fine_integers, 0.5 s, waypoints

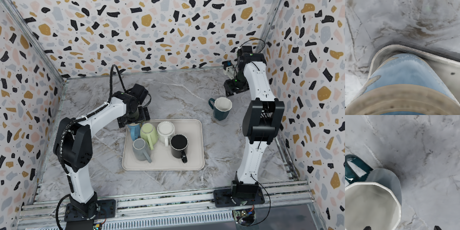R 425 -349 168, 19 5 -98, 28 -96 0, 54. L 366 119 88, 27 8 -96, 22 -98 -1, 95. Camera -171 -40 943, 54 -2 -84, -8 -100 -2
42526,-34882,16771,-30693,-4435,-3018,5380,36642,11852,8828,-30467,-3323,-4388,9460

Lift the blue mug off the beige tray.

42432,-34799,16985,-30651,-4462,-3064,5409,36721,11732,8583,-30603,-3186,-4310,9460
